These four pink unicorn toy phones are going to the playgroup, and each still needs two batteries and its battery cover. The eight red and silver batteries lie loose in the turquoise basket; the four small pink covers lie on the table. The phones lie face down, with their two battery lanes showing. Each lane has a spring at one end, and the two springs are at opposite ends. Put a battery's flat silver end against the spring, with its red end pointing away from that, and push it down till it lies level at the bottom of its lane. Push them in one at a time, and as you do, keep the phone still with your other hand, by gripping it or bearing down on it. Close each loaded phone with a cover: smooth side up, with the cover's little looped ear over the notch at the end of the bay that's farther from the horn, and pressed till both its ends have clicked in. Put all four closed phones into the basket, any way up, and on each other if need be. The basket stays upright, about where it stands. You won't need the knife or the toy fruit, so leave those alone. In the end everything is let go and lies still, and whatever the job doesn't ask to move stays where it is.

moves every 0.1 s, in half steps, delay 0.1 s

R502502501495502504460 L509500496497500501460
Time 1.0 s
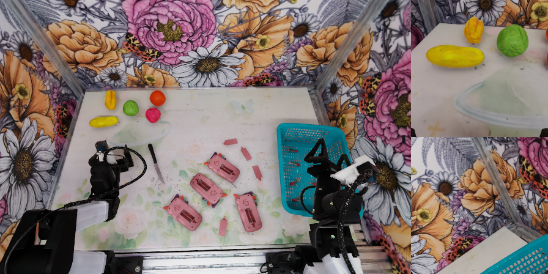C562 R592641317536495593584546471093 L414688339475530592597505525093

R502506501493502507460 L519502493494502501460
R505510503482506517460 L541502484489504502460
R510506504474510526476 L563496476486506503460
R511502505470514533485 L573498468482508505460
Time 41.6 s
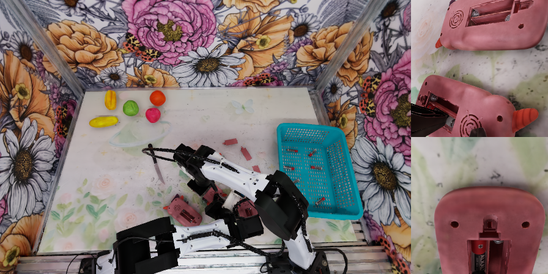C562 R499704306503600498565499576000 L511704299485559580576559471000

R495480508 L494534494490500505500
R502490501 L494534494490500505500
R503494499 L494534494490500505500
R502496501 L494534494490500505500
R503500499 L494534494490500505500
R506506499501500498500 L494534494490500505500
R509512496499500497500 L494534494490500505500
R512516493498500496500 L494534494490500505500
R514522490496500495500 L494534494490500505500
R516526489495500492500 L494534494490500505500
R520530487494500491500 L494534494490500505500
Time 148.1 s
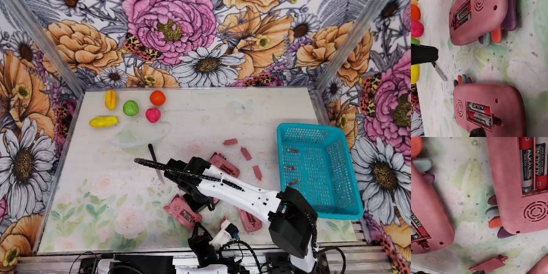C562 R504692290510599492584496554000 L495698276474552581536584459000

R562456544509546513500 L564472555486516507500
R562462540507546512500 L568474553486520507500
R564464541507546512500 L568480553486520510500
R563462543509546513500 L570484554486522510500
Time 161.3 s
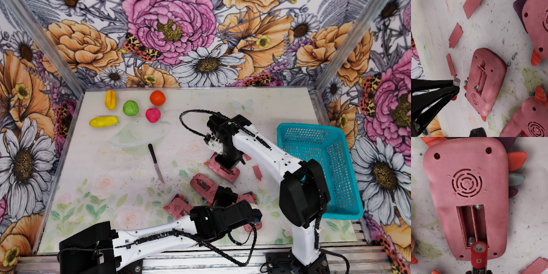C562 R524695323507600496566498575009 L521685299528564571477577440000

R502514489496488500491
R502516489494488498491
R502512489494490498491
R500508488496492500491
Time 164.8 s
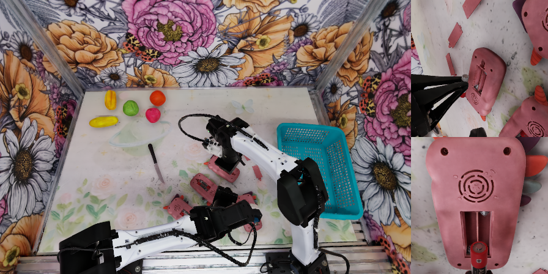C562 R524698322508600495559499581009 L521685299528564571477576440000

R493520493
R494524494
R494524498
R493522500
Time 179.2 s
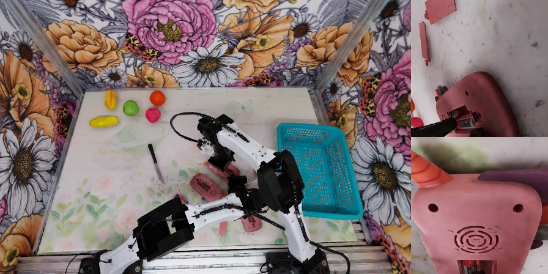C562 R520703325516598487560501580000 L527704317490564576511577437000

R503418495511532505500 L489540488489502510500
R505414492515544507500 L489542488489502510500
R503404495519550512500 L489542488489502510500
R502404497520554513500 L489542488489502510500
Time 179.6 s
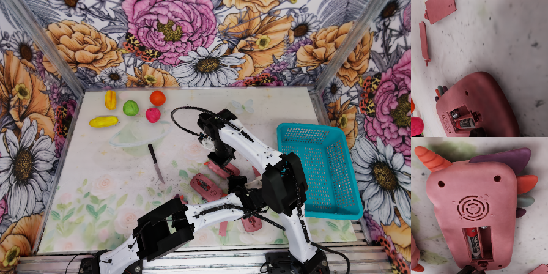C562 R520694325513599490571498570000 L527704317490564576511577437000

R502408497520556513500 L489540488489502510500
R508418495517558511500 L489542488489502510500
R512424496517560511500 L489542488489502510500
R524434492515560507500 L489540488489502510500
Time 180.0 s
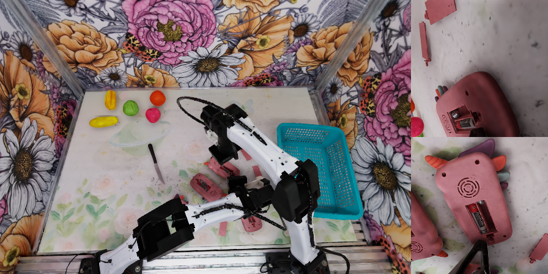C562 R520684325507600495585497553000 L527704317490564576511577437000

R534440488513562506500 L489542488489502510500
R549458479506562502500 L489542488489502510500
R558470476503562499500 L489542488489502510500
R564482474499562497500 L489542488489502510500
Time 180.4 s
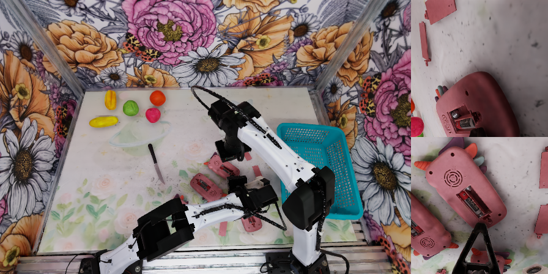C562 R524678323504600497596496527000 L527704317490564576511577437000

R565484473499562497500 L489542488489502510500
R565486473499560497500 L489542488489502510500
R565484473500560496500 L489542488489502510500
R565484473500560496500 L489542488489502510500
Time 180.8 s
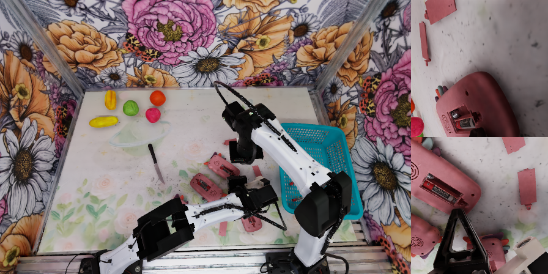C562 R534677319506600493600494498000 L527704317490564576511577437000

R565486473500558496500 L489540488489502510500
R566488471500558496500 L489542488489502510500
R565490468499558494500 L489542488489502510500
R565490468499558494500 L489540488489502510500
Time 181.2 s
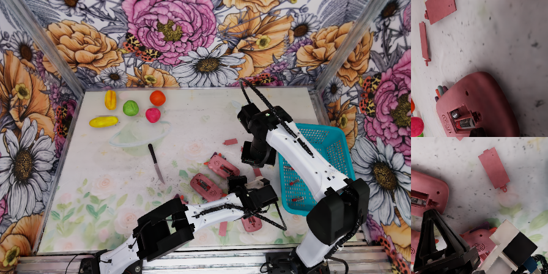C562 R544677315506599489595491470000 L527704317490564576511577437000

R565490468499558494500 L489542488489502510500
R566490467499558494500 L489542488489502510500
R566490467502558494500 L489542488489502510500
R566492464502558494500 L489542488489502510500
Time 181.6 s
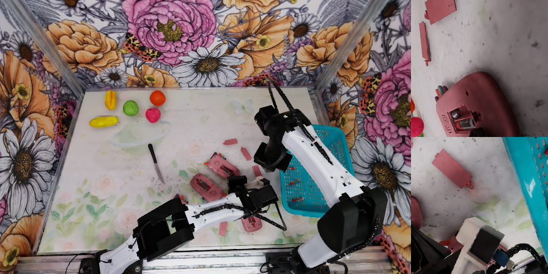C562 R556677311505599486581488442000 L527704317490564576511577437000

R566494464502558494500 L489542488489502510500
R565494465503558492500 L489540488489502510500
R565496468503558492500 L489542488489502510500
R564496470501556491500 L489542488489502510500
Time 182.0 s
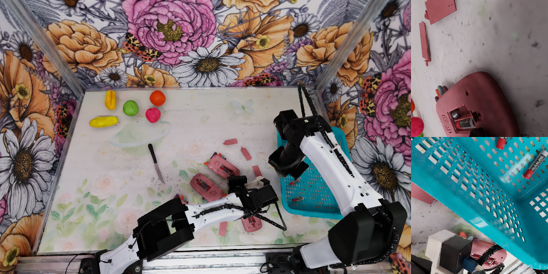C562 R566676306503599484560485421000 L527704317490564576511577437000

R565496468501556491500 L489542488489502510500
R565496468501556491500 L489542488489502510500
R568496465502556489500 L489542488489502510500
R568502465500556488500 L489542488489502510500
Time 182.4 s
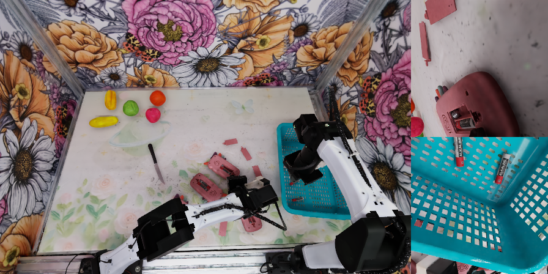C562 R576676302500599483535484408000 L527704317490564576511577437000

R568510465500554488500 L489542488489502510500
R560536469498546489500 L489542488489502510500
R553556477498540489500 L489540488489502510500
R537568486498526489500 L489542488489502510500
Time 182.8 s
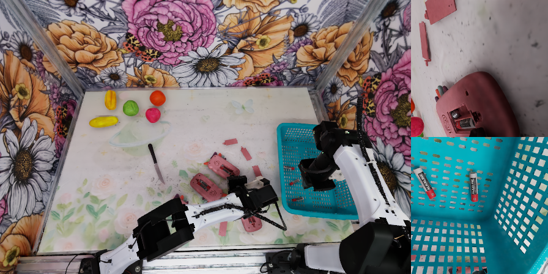C562 R584681297497598480510480402000 L527704317490564576511577437000

R525566497501516491500 L489542488489502510500
R521560504501510491500 L489540488489502510500
R517542506501506491500 L489542488489502510500
R517538506500504493500 L489542488489502510500
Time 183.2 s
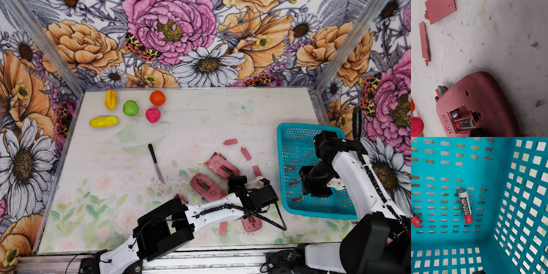C562 R586689296497598479504479402000 L527704317490564576511577437000

R515534502500504493500 L489542488489502510500
R513536499497502493500 L489542488489502510500
R512532496497502493500 L489542488489502510500
R512530496497502493500 L489542488489502510500
